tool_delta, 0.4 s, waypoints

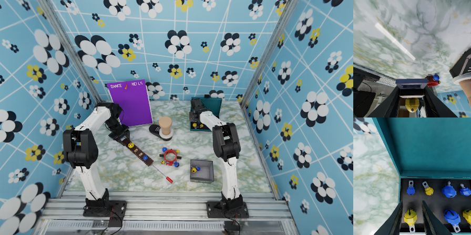R 135 815 658, 3 81 58, 100 -1 -4, 37. L -296 765 435, 28 93 -24, 62 1 78, 40. Camera 880, 0 78 63, 100 0 0

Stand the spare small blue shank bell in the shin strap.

R513498500501506502501 L500500500500500500460
